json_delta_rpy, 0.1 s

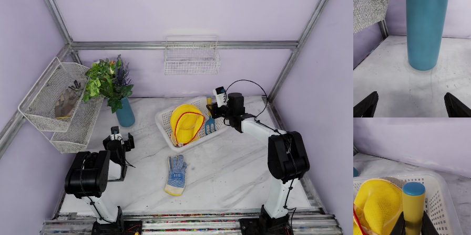R 534 -122 167, 75 49 -43, 47 -87 -17, 21. L 411 349 79, 94 21 -27, 20 -98 -5, 93. Camera -126 63 877, 64 -1 -77, -2 -100 0

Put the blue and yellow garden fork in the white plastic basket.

{"right": {"position": {"x": 4.2, "y": 1.0, "z": -9.6}, "rotation": {"roll": -1.0, "pitch": 2.8, "yaw": -0.6}, "grip": 0.00}, "left": {"position": {"x": 5.6, "y": -1.4, "z": 5.1}, "rotation": {"roll": -0.1, "pitch": -1.8, "yaw": -1.0}}}
